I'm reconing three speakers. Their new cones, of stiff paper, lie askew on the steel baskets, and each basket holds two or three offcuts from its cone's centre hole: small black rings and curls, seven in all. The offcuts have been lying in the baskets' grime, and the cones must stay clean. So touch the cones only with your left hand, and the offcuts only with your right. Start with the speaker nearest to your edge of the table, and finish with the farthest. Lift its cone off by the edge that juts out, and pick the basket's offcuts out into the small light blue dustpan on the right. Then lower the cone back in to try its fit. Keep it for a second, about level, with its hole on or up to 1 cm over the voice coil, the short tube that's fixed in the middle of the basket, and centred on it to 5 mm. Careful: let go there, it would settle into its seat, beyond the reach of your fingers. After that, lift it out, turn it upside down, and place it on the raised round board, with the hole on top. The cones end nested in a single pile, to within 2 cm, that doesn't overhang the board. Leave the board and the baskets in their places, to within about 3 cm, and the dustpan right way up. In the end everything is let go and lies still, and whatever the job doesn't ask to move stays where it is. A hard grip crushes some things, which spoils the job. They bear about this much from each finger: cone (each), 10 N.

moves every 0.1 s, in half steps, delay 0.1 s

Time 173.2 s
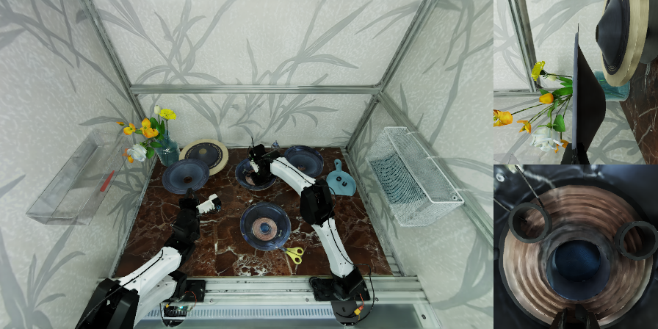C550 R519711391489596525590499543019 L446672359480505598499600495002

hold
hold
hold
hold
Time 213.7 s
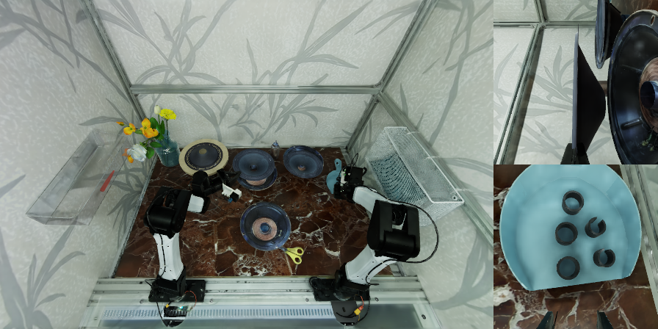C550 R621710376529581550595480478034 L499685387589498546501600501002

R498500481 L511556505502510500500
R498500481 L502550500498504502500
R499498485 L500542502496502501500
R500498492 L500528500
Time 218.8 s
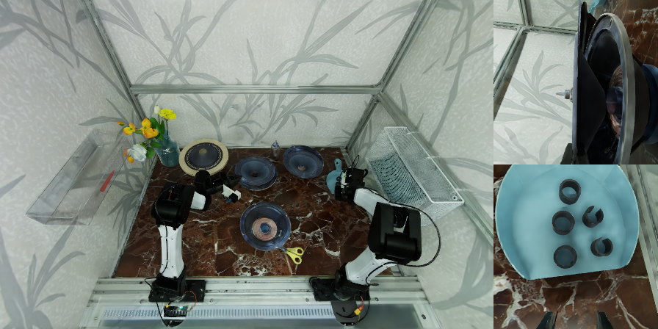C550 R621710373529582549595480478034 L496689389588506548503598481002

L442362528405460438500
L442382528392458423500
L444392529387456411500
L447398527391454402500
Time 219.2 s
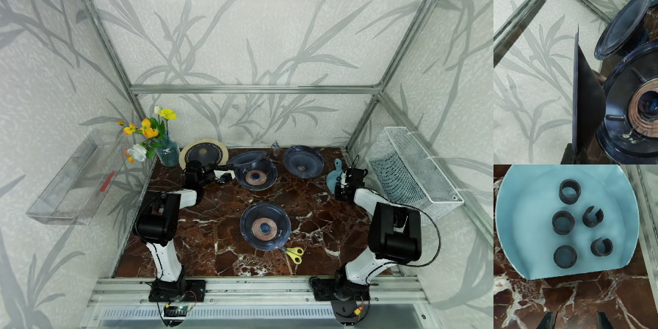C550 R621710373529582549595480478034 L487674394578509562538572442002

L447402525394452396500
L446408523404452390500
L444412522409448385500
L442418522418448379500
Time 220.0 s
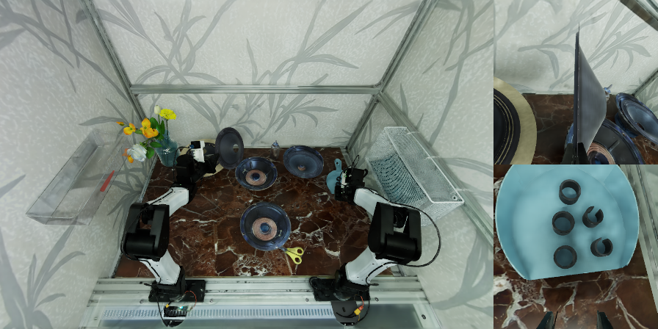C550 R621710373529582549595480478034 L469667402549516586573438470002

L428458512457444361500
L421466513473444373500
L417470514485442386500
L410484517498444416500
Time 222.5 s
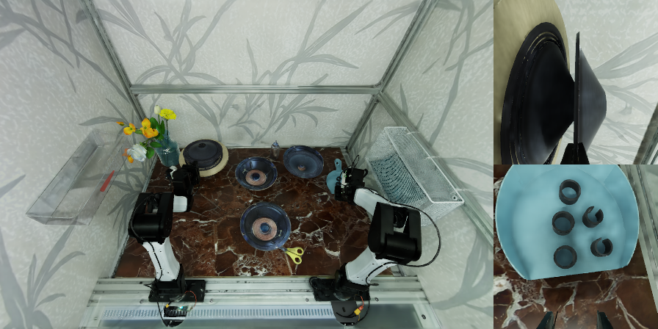C550 R621710373529582549595480478034 L441686406507515599501401515002

L502492500
hold
hold
hold
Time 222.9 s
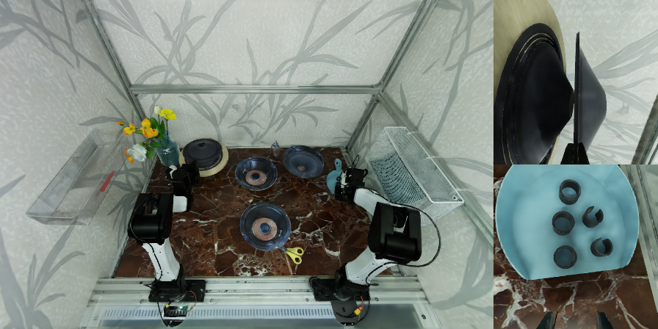C550 R621710373529582549595480478034 L441686406507515599501401514002

hold
L500500500504500501500
L500498500506500499500
L500510500506500499500
L500526498
L501544496498500500500
L501560496490500500500
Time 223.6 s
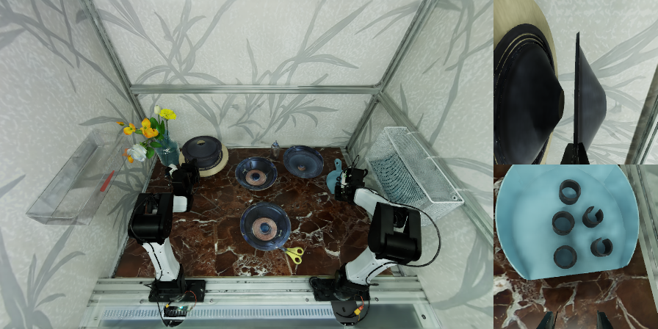C550 R621710373529582549595480478034 L441684407507510599501400510002

L501554496490500500500
L500540498492500500500
L501536496494500501500
L501534496494500501500
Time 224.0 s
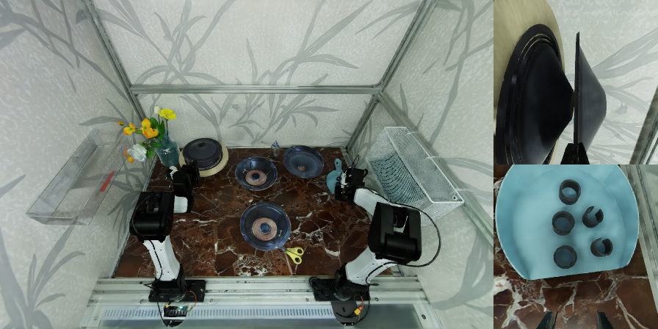C550 R621710373529582549595480478034 L441686406507512599501401512002

L501534496494500499500
L501534496494500499500
L500532498494500499500
L500518498
hold
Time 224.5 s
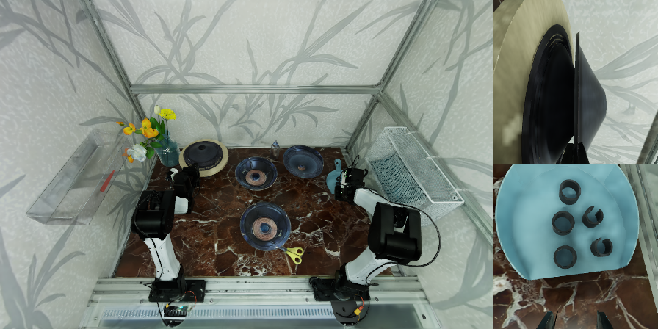C550 R621710373529582549595480478034 L441691406506515599501401515002

L500496500
L502496500
hold
hold
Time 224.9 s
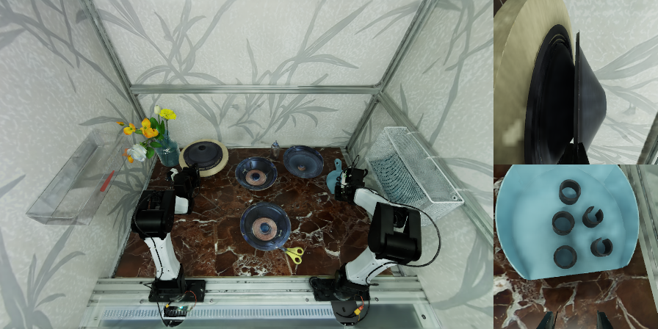C550 R621710373529582549595480478034 L441691406506514599501401514002

hold
L502500500500500500516
L502500500500502500516
L502500500498502500510
hold
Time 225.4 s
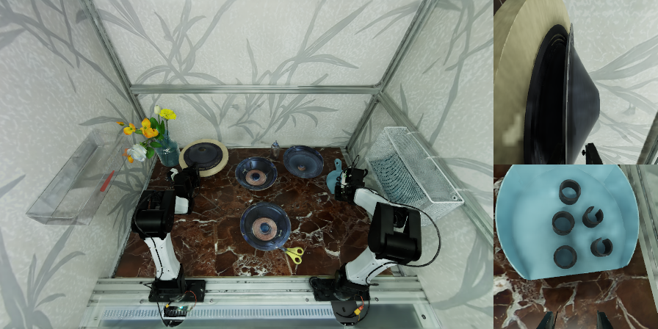C550 R621710373529582549595480478034 L441691406506514599501401514018

hold
hold
L498516498487500501500
L499532496477500501500
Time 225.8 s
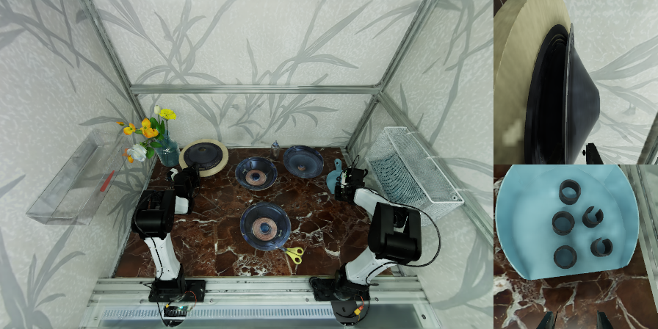C550 R621710373529582549595480478034 L441693406506517598501402517018

L498536489467500503500
L497530487460500503500
L497518487454500504500
L497518485450500505500
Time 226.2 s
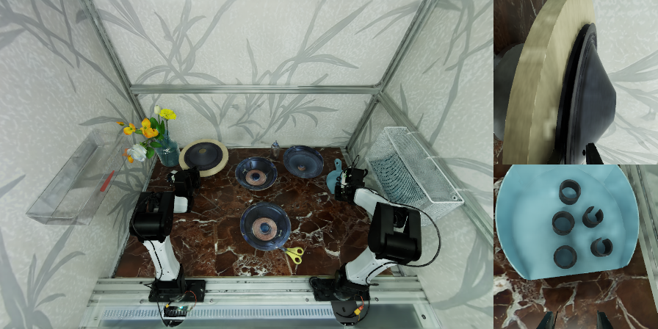C550 R621710373529582549595480478034 L441696404506531595501405531018

L498508483456500504506
L499498479462502504506
L499490467474502505500
L497484456484502507500
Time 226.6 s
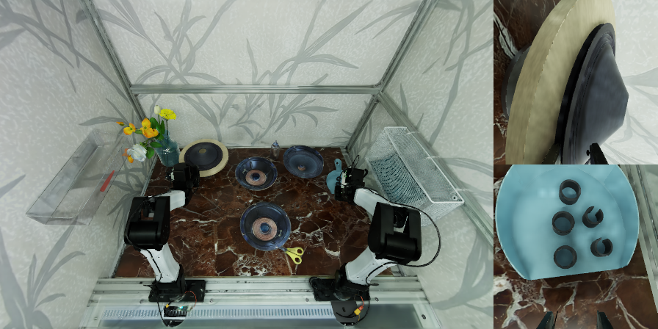C550 R621710373529582549595480478034 L441695402506548588502412548024

L505472450493510521500
L515468444498518536500
L545458455506536565500
L569446466512550591500
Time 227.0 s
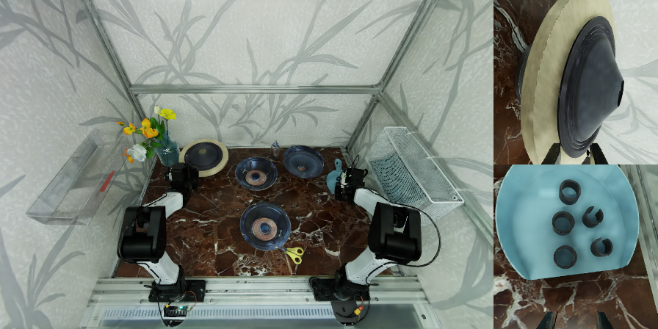C550 R621710373529582549595480478034 L444690395507548587516413547024

L600436481524562612515
L616432487533568626515
L633436491541570630514
L643432493549570630507
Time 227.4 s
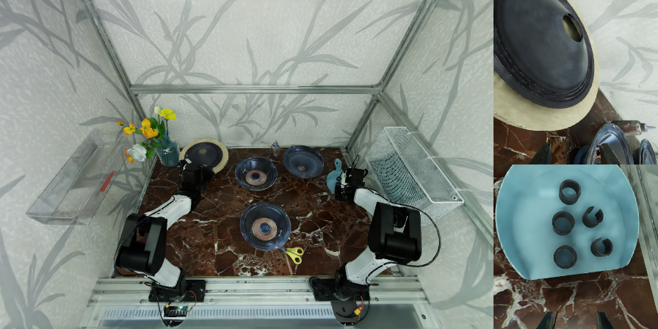C550 R621710373529582549595480478034 L464684392516544588571433521041

L654426498558568624500
L664430502564566619500
L667450503564562615500
L670464499567560613500
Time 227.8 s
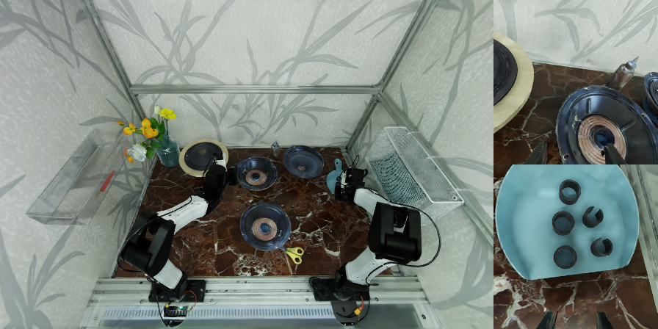C550 R621710373529582549595480478034 L494676389531534589595483473044

L671472497574558611500
L673472496578556608500
L676478494587556607500
L676482492592556609500
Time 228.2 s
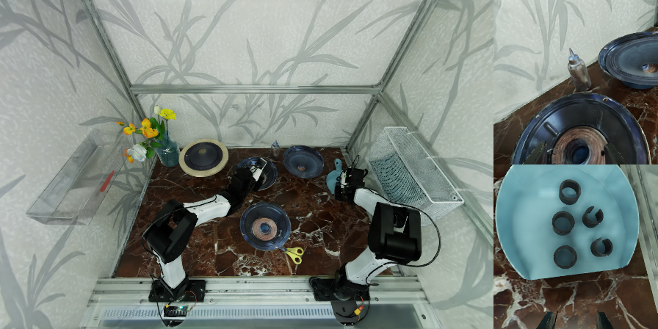C550 R621710373529582549595480478034 L525676386547526584573542446044

L666492492597552608500
L656500492600550604500
L632508495596542593500
L615514497590536584500
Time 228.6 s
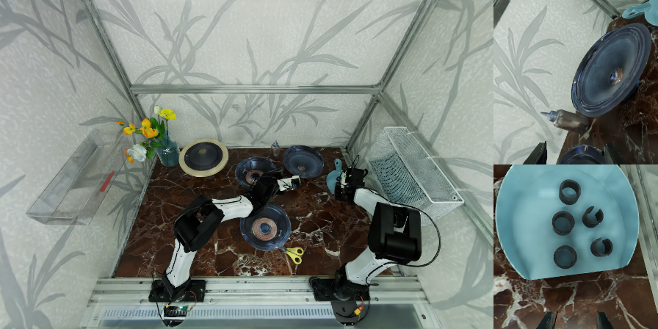C550 R621710373529582549595480478034 L552680383560518578523589461044

L588518499570526561500
L570520499552520540500
L545518502530512521500
L530516505514506509500
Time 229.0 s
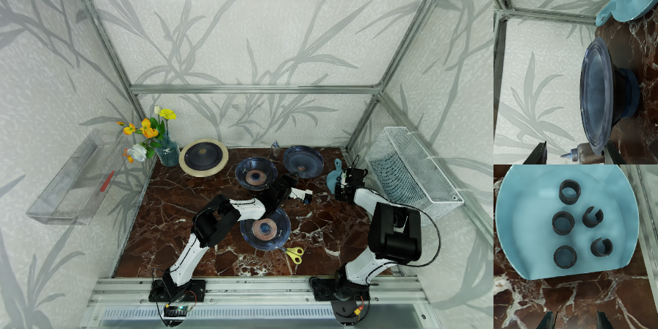C550 R621710373529582549595480478034 L563687382565516574493599485045

L518502504508502502500
L514492503507502497500
L512488503505502497500
L511488505505502495500
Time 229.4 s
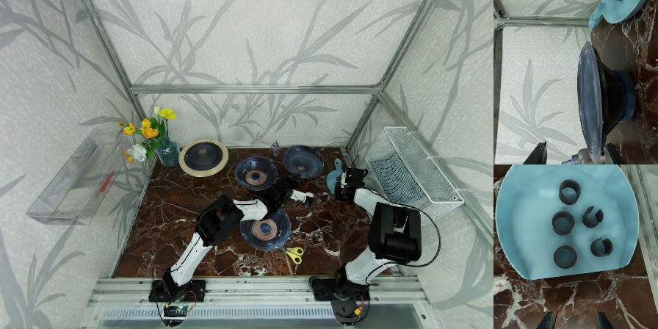C550 R621710373529582549595480478034 L564688382565516574492599487045

L511490505
L511492505
L508494502
L506498499
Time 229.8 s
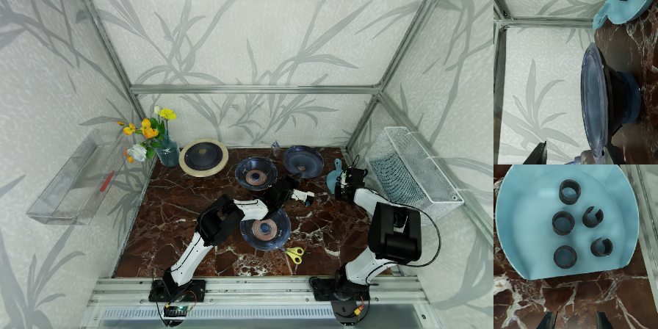C550 R621710373529582549595480478034 L565687383566513574493599488045

L502498498
hold
hold
hold
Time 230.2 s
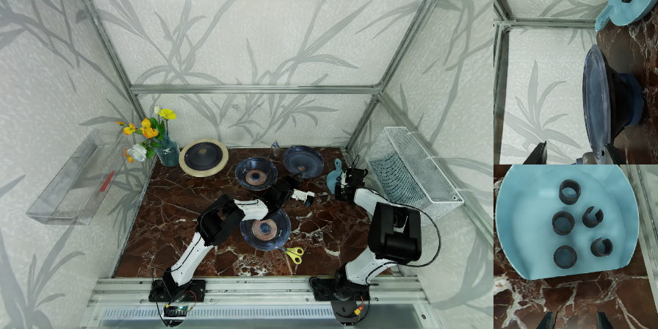C550 R621710373529582549595480478034 L565687383566513574494599489045

hold
L506504501500502500500
L509506504500504498500
L513526515500506502500
L513544525497506503500
L512548538497502505500
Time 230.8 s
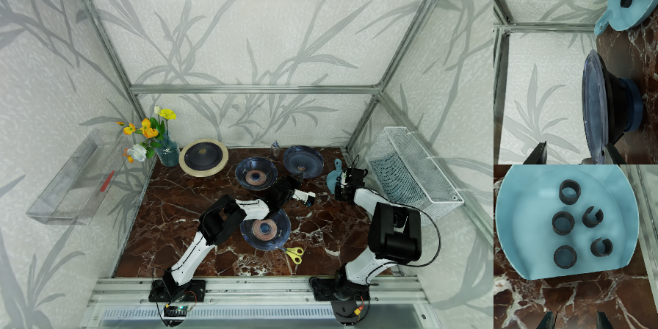C550 R621710373529582549595480478034 L569689383569512572494599489045

L510544545494500507500
L504526554495498505500
L501514560497496503500
L497506551498496502500
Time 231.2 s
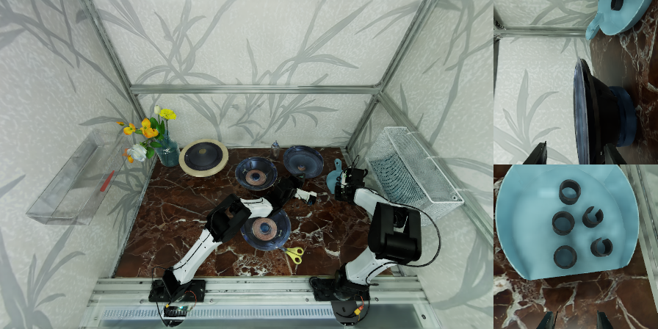C550 R621710373529582549595480478034 L572693389569512571493599489045

L493506539500494502500
L491512523497496503475
L488512516497496503475
L487514513497496505486
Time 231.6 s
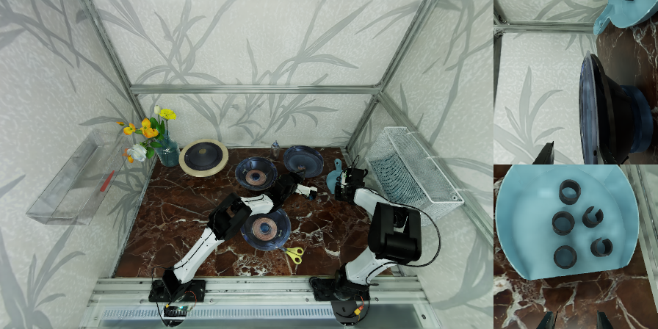C550 R621710373529582549595480478034 L573692393569511572495599490020

L487512513497496503500
L487512513497496503500
L487512513497496503500
L489512512497496503486
